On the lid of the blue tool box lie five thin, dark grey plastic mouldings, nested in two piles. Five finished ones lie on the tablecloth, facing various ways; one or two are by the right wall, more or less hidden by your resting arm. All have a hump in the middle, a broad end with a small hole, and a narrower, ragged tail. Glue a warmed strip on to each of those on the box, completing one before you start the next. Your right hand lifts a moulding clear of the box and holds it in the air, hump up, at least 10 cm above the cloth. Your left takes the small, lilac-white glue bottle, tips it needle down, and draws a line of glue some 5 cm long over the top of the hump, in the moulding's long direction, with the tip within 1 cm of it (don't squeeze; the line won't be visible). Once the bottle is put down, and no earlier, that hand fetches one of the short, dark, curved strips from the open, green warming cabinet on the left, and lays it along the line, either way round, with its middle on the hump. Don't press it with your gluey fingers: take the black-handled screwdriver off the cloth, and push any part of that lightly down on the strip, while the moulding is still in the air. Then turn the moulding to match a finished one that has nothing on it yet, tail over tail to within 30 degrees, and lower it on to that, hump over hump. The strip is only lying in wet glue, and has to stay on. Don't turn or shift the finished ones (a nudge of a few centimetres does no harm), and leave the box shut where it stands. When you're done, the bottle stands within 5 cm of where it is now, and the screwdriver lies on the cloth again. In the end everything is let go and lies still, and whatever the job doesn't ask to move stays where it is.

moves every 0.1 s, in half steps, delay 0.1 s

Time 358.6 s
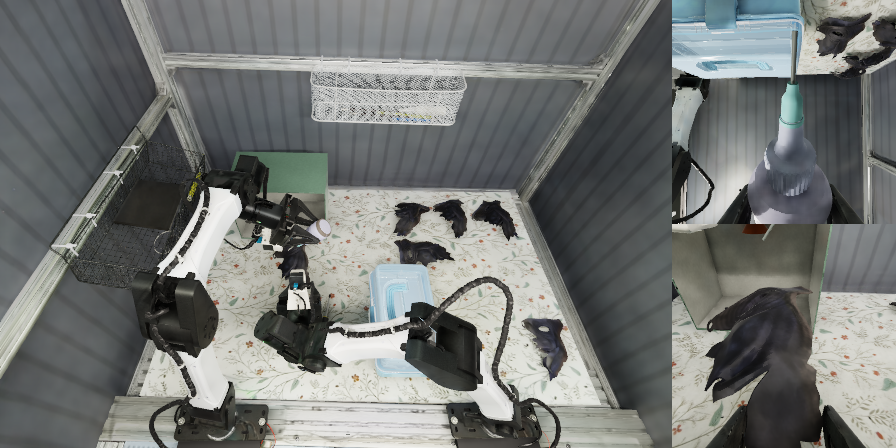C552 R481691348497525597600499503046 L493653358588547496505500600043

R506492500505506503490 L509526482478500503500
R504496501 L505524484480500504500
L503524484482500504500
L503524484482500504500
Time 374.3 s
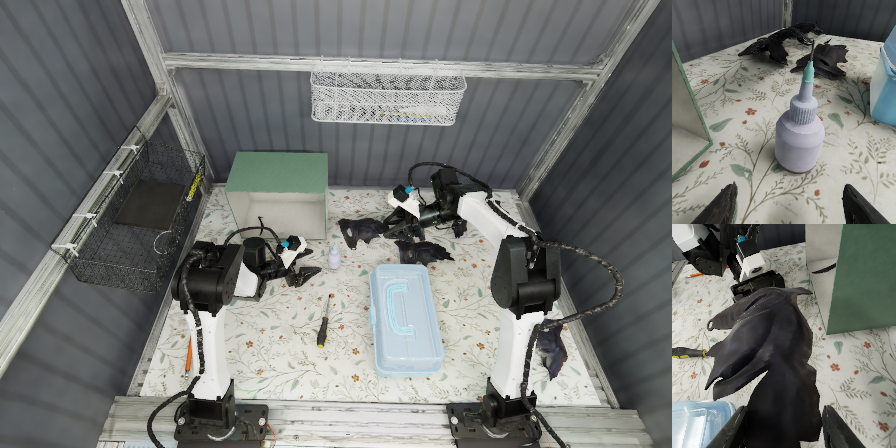C552 R536681383413549502509513599046 L487712379588525541544494410065

L374522551452400528495
L359518552455392529495
L353514545459388528493
L347510539463388529493
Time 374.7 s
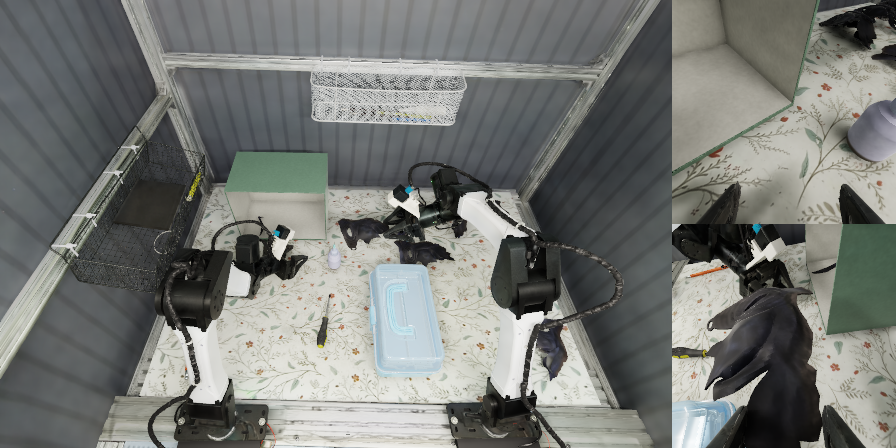C552 R536681383413549502509513599046 L472713387560544567578488438060

L349502534471390526493
L355486534479394526493
L378470537488406523493
L398458535496416520493
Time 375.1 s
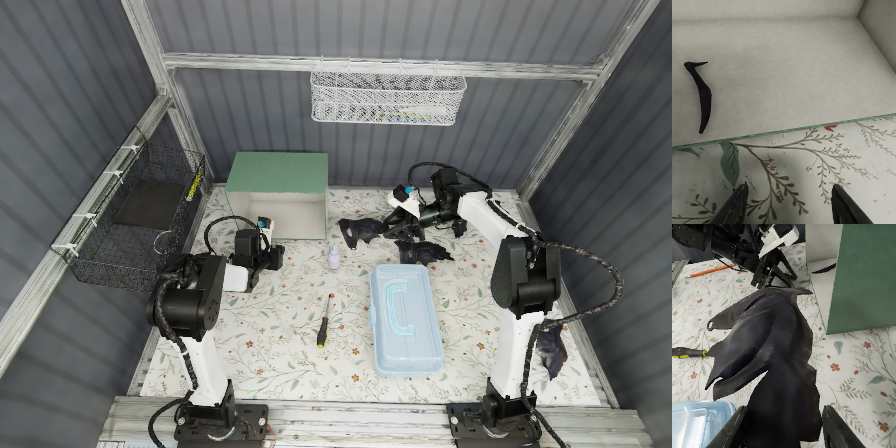C552 R536681383413549502509513599046 L453715393517560578598493484049

L431458533500438515493
L453466530503454510493
L462488538502468506493
L469510548497476505493
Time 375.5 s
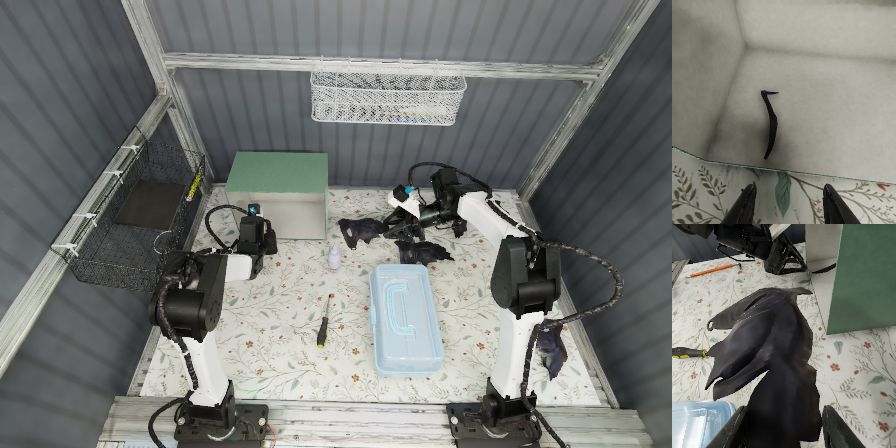C552 R536681383413549502509513599046 L445708401493558581599498510039

L472526551496484506493
L474526548496488506493
L476516535496492506493
L474508525497492505494
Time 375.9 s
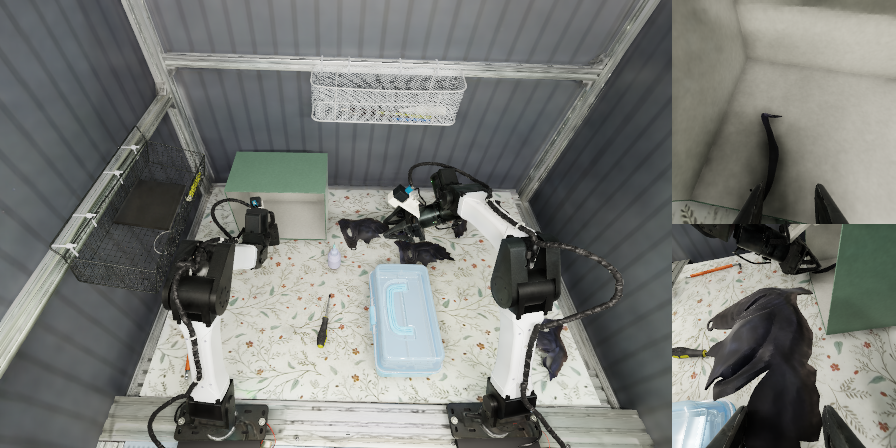C552 R536681383413549502509513599046 L445712410490558581599498514028

L474502511497492505500
L478502503497492505500
L480502498497492505500
L482502497497494505500
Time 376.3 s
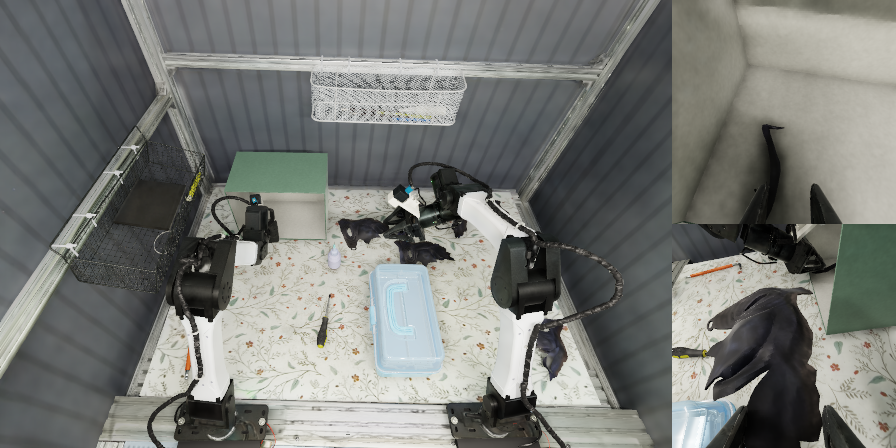C552 R536681383413549502509513599046 L444712412489557581599498515024

L482500497497494505500
L482500497497494505500
L482500497497494505500
L487500498497494505500
L491500499
hold
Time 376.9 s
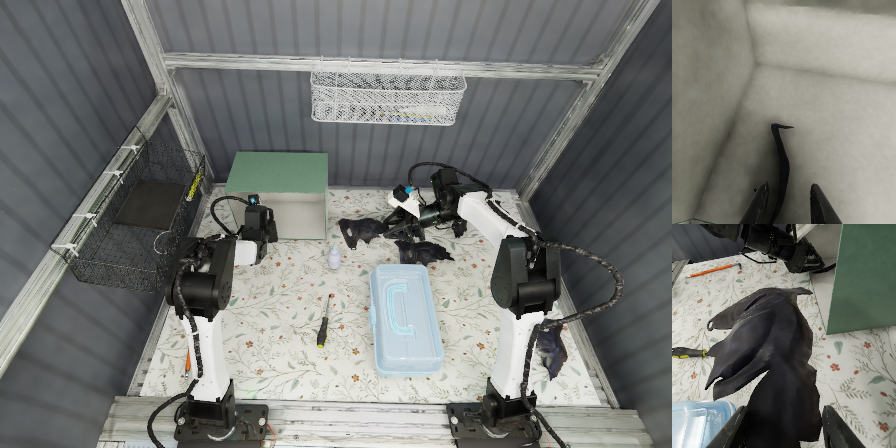C552 R536681383413549502509513599046 L442712412486558580598499518024

hold
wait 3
L500492515511500501500
L498486526521500501500
L498502526521500501500
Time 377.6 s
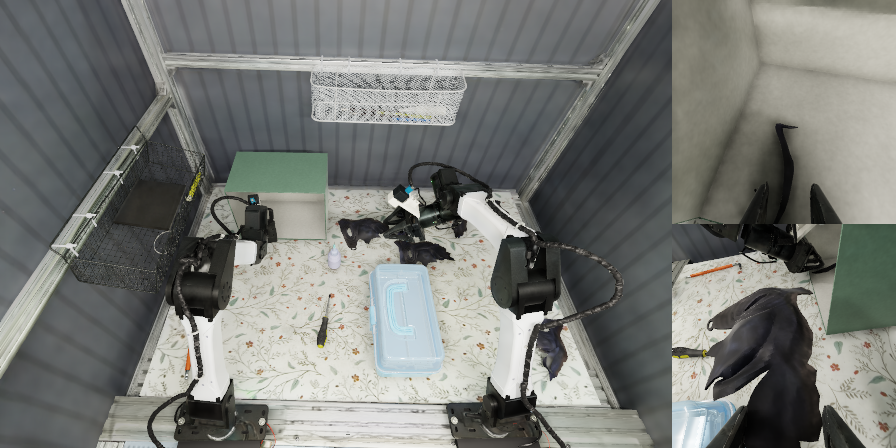C552 R536681383413549502509513599046 L441713412485558580598500519024

L496516520517500501500
L496522514509500501500
L495522510
L494516508
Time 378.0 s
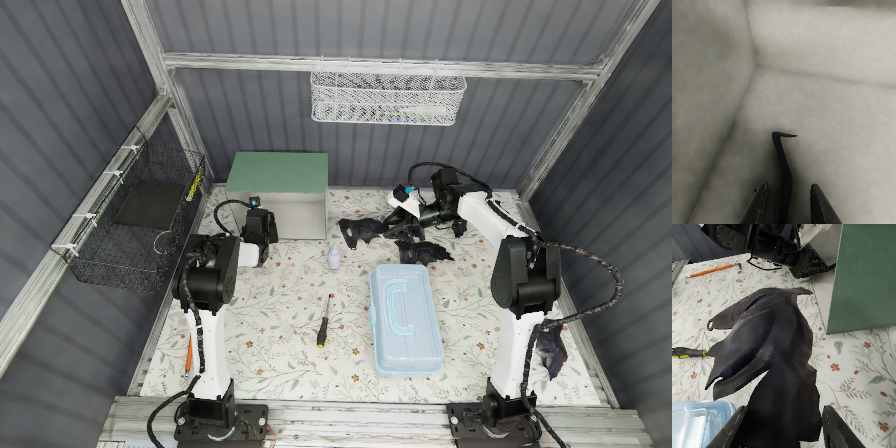C552 R536681383413549502509513599046 L441716415484554583598500518024

L495510512504500501500
L495500512
L497498509
L497498505
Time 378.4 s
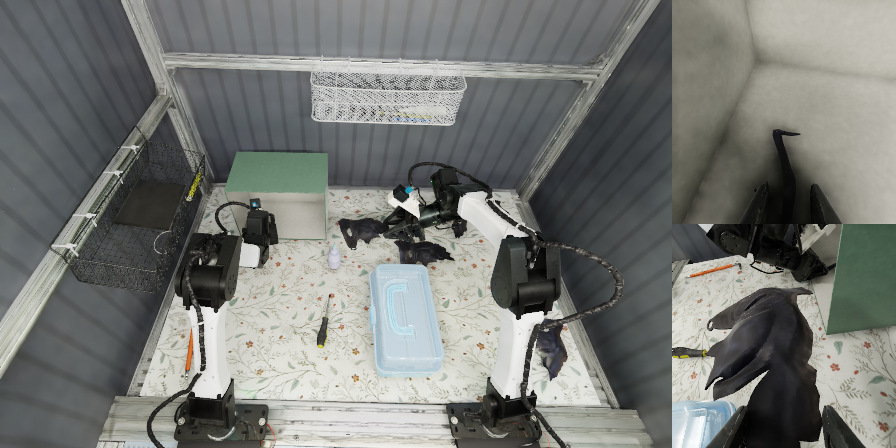C552 R536681383413549502509513599046 L441719416484554583598501518024

L499498504
L499498504504500499495
L499498503504500499495
L499498503504500499495
L501500502502500499495
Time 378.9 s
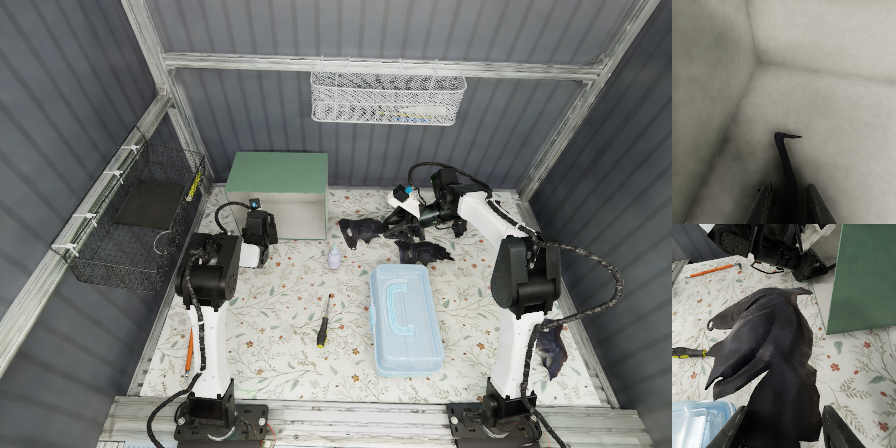C552 R536681383413549502509513599045 L440719416484553583598501519019

L502500499502500499495
L502500499499500498495
L502500499499500498495
L501500497499500498495
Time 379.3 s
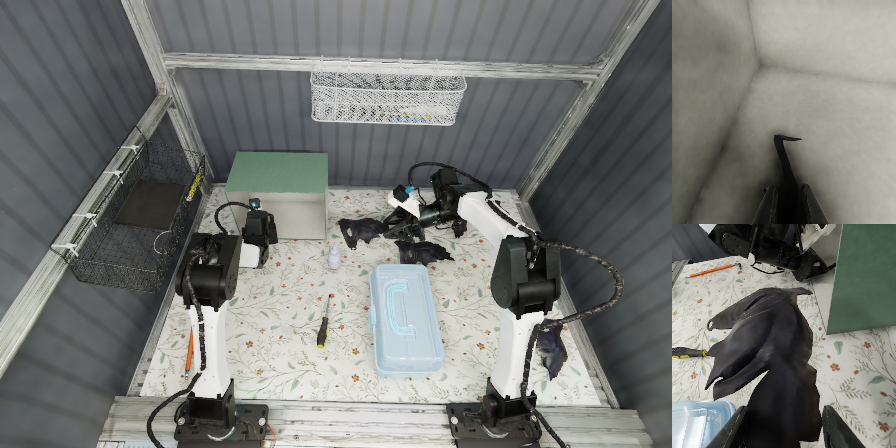C552 R536681383413549502509513599045 L440718416484552584598500519012

L501500497499500498495
L501500497499500498495
L501500497499500498495
L501500497500500500495
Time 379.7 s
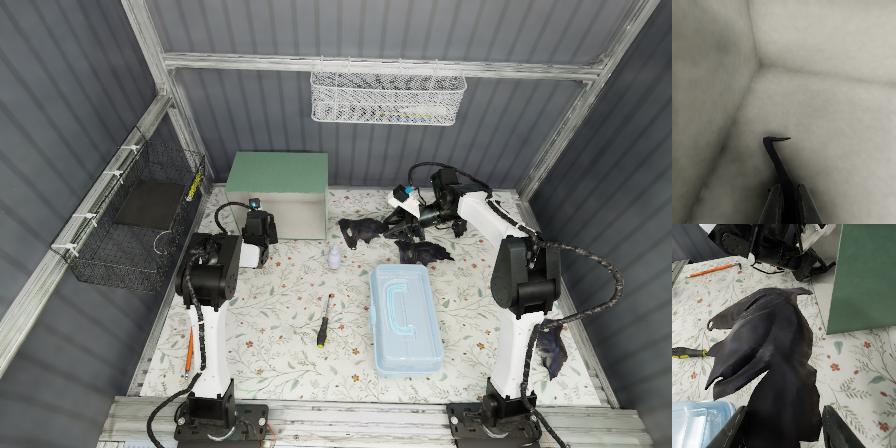C552 R536681383413549502509513599045 L440718416484552584598500519007

L501500497500500500508
L501494491497500499500
L503486482
L504476480
L506466479500500500500
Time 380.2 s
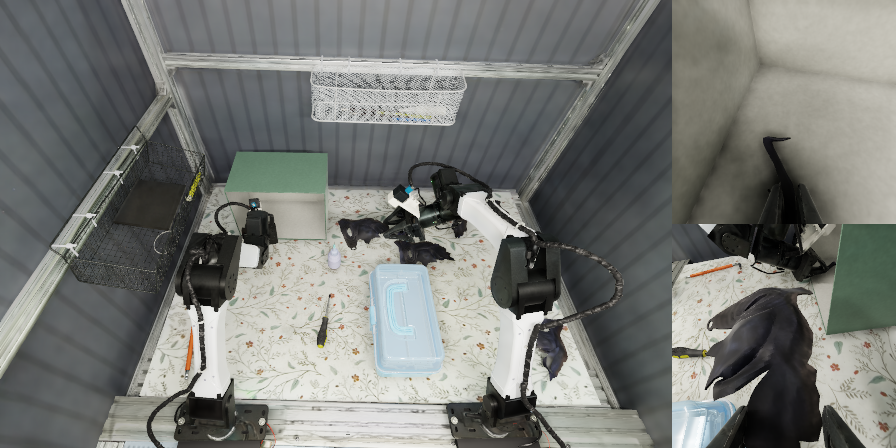C552 R536681383413549502509513599045 L440718416484552584598500519008

L506466486
L506468492
L502474493
L502478493
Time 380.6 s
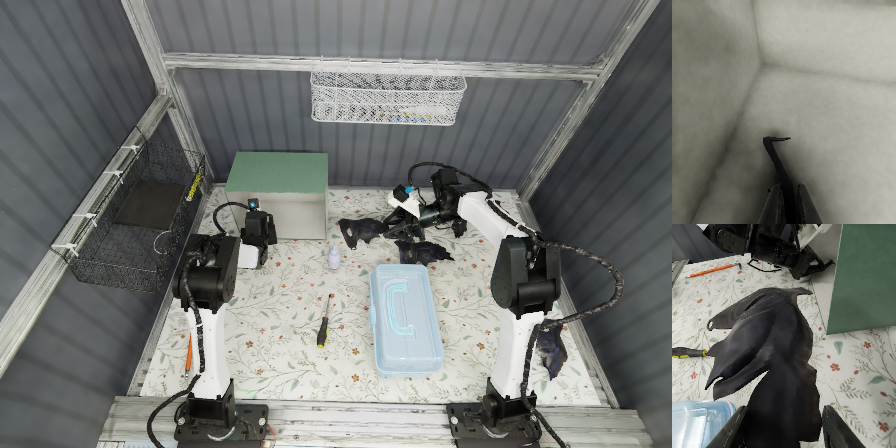C552 R536681383413549502509513599045 L440717414484553583598500519008

L501480496
L501486497
L499496498
L499504496
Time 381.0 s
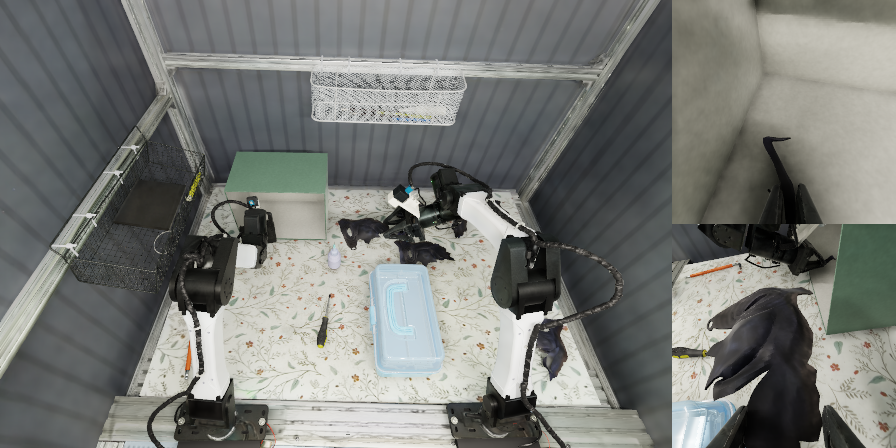C552 R536681383413549502509513599045 L440714414484552584598500519008

L499504498
hold
hold
hold
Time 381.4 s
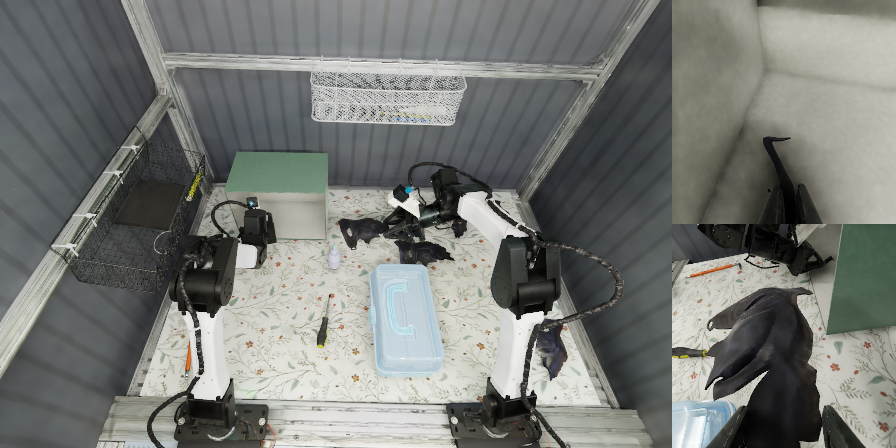C552 R536681383413549502509513599045 L440714414483552583598500520008

L503496491
L506492479
L516486457496508501500
L526476443495514504500
L546480428485534507500
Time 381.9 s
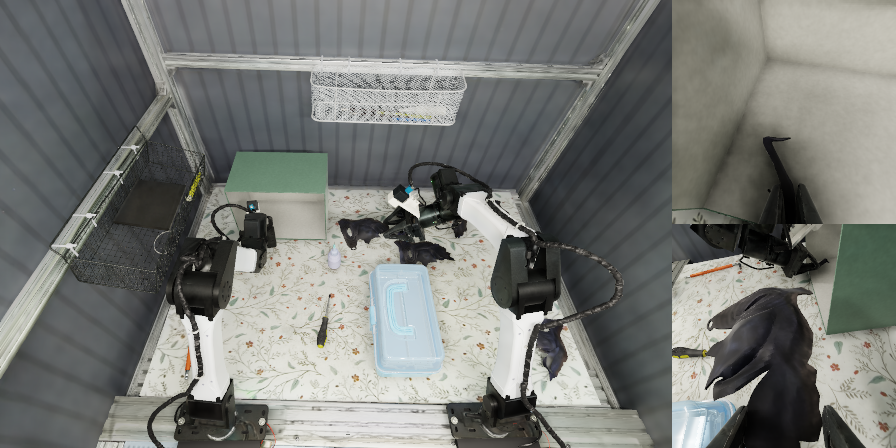C552 R536681383413549502509513599045 L440714408483554582598501519008

L567490422474552511500
L588492415470568510500
L600490407467578509500
L610478406470584504500
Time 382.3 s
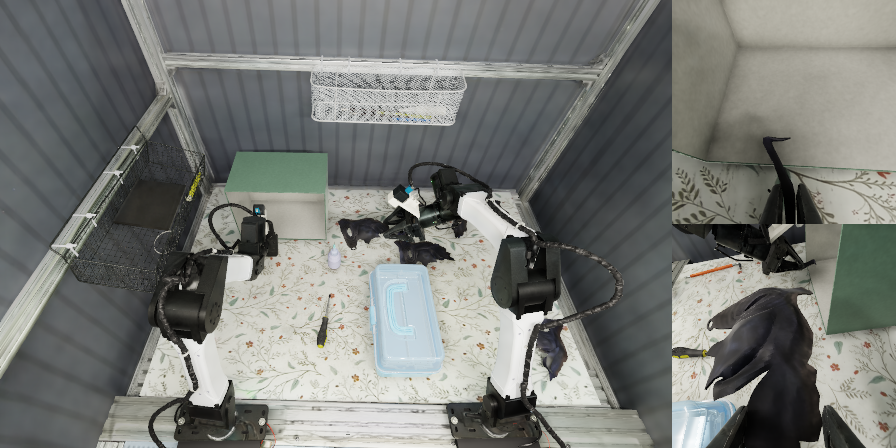C552 R536681383413549502509513599045 L448708397498561579600505499008

L615466408472588498500
L622448416477590493500
L629432423479592486500
L636398439489594480500
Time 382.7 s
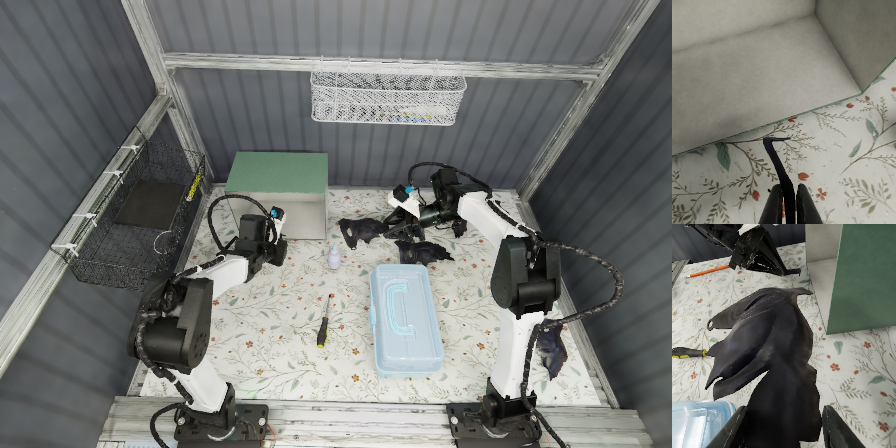C552 R536681383413549502509513599045 L464700385527569567592502461008

L638374447496596474500
L633374451500592475500
L626384453502588474500
L620410449501584477500
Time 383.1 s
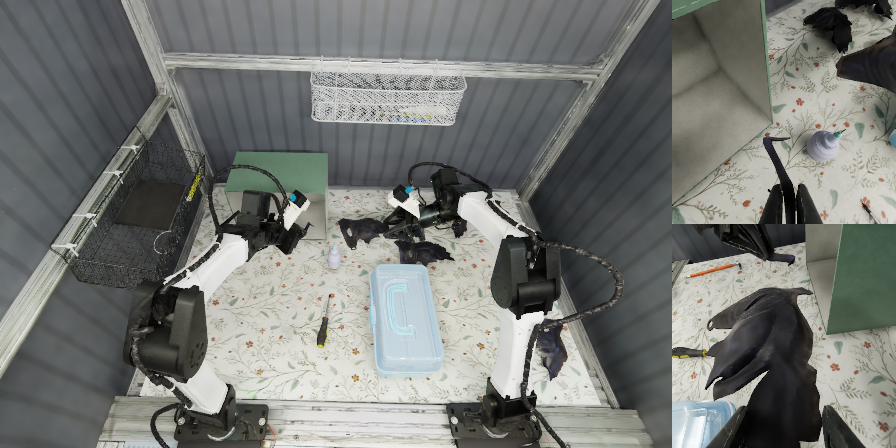C552 R536681383413549502509513599045 L482679381558563551569496427008

L616436450496582480500
L617468458494580487500
L617480466497576490500
L610492483502562493500
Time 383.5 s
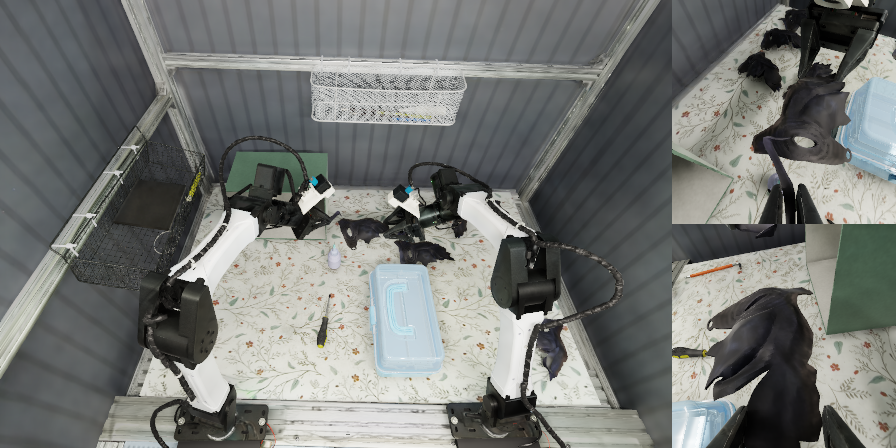C552 R536681383413549502509513599045 L500664379577556529538496408008

L602500498506550494500
L585514508504534494500
L572524515502522493500
L551532509496516495500
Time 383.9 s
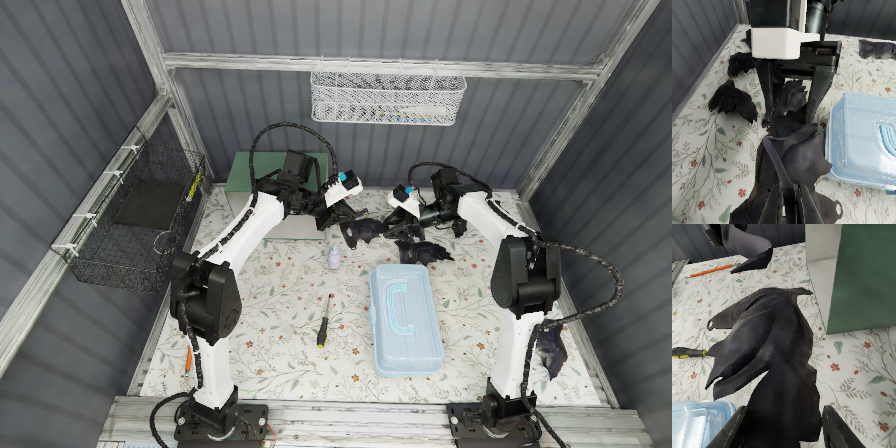C552 R536681383413549502509513599045 L515662380583554516518501402008

L540528506494512496500
L528516508496510495500
L519510507498508494500
L514510506498508494500
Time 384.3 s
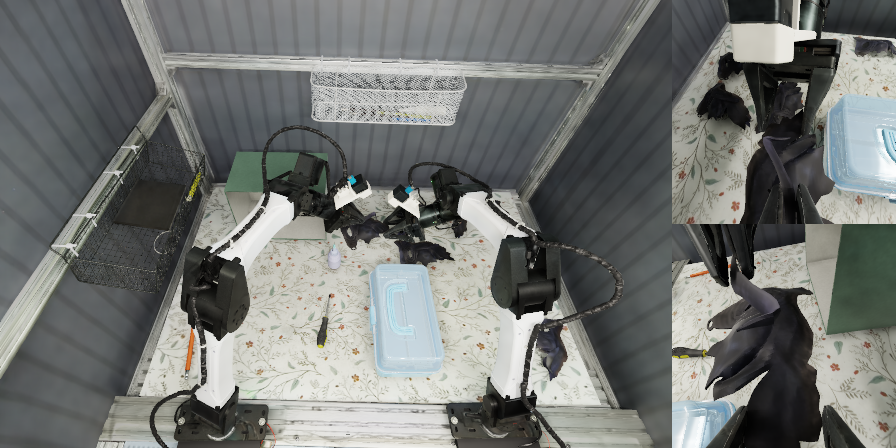C552 R536681383413549502509513599045 L519665380583555513515501401008

L514512504496506495500
L514512504496506495500
L514512504496508495500
L512510505496508495500
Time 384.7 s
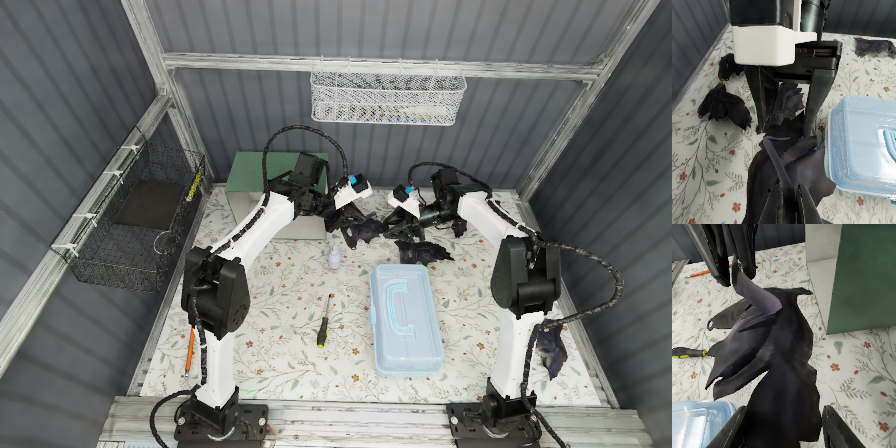C552 R536681383413549502509513599045 L520665380583554512514501401008

L511506501496506495500
L505498496
L503494495
L501494497
